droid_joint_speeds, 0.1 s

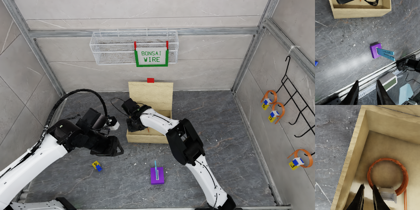R joints 42 137 114 -43 5 25, 432 61 51, 36 20 -91, 29 -95 -9, 17. L joints -35 72 70 -65 17 -28, 201 100 224, 14 -46 -88, -22 -88 43, 29. Camera -129 -58 885, 65 0 -76, -1 -100 -1

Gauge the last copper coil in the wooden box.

[-0.01, 0.10, 0.07, 0.01, 0.00, 0.00, 0.83, 0.00, 0.00, 0.00, 0.00, 0.00, 0.00, 0.69]
